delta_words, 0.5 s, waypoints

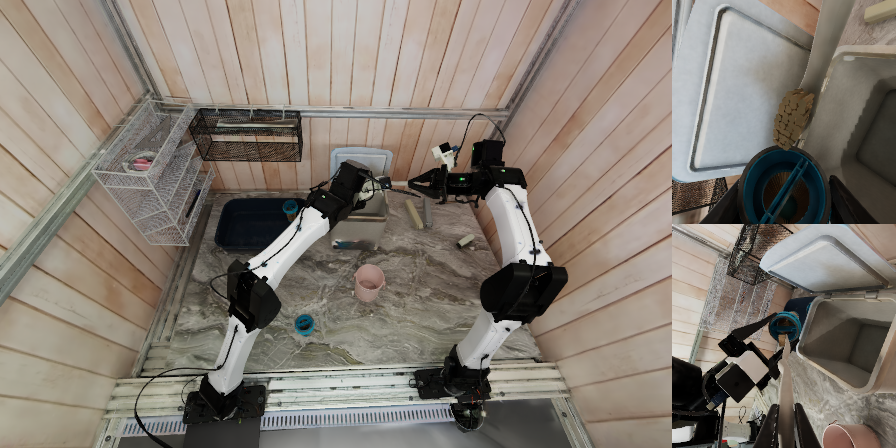R 228 517 551, -87 34 34, 45 84 30, 9. L 71 576 599, 22 49 85, 32 78 -53, 56. Camera 865, 2 79 62, 100 -3 0

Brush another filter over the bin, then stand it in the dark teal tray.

R left 2 up 2 near 2 tipaway 1 ccw 1 tipleft 1 close 9 L right 24 up 15 near 15 tipaway 3 ccw 1 tipright 3 close 41
